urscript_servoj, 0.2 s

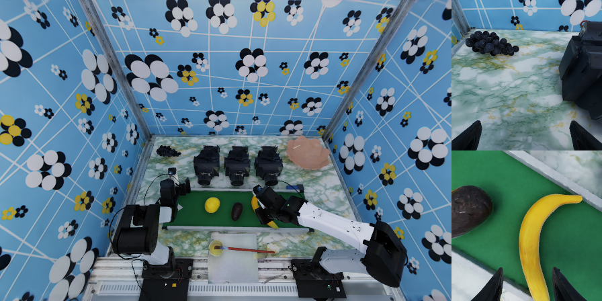R joints 50 77 48 -39 8 17, 210 -96 92, 35 20 -92, 50 -86 0, 53. L joints 1 89 20 44 -1 -1, 380 313 74, 90 2 -44, 4 -100 2, 93. Camera -105 70 923, 62 0 -78, 1 -100 0
servoj([0.8690, 1.3369, 0.8379, -0.6827, 0.1394, 0.3011]) # right
rq_move(110) # right
servoj([0.0252, 1.5563, 0.3575, 0.7649, -0.0095, -0.0220]) # left
rq_move(0) # left

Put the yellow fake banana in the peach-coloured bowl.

servoj([0.8470, 1.4274, 0.7863, -0.5251, 0.1259, 0.2711]) # right
rq_move(111) # right
